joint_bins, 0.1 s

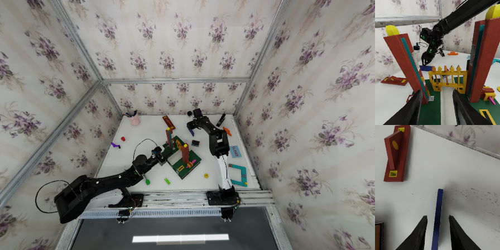R joints 15 136 112 -33 -14 -10, 554 -110 66, 46 38 -80, 52 -85 -11, 33. L joints -45 68 16 47 2 8, 253 49 186, 69 -72 -8, -72 -67 -15, 49. Camera -128 -71 883, 65 -1 -76, -2 -100 0

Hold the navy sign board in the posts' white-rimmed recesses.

130 133 132 129 131 129 103 128 128 128 128 128 128 152
